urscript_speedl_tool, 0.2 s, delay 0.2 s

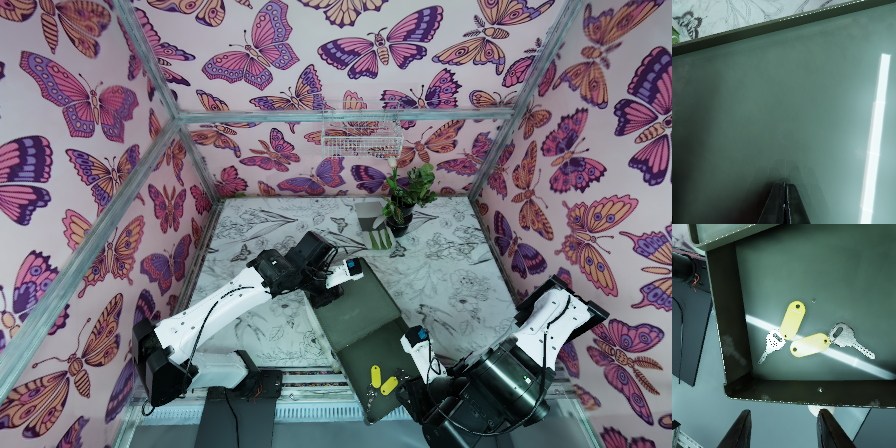R 140 640 94, -42 89 19, 88 35 33, 43. L 5 679 328, 58 81 13, 22 0 -98, 0. Camera 902, -1 77 64, 100 1 0

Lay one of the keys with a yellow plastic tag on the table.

speedl(in_tool([0.027, -0.019, 0.158, -0.45, 0.03, 0.06]), a=5) # right
rq_move(135) # right
speedl(in_tool([0.000, 0.000, 0.000, 0.00, 0.00, 0.00]), a=5) # left
rq_move(255) # left
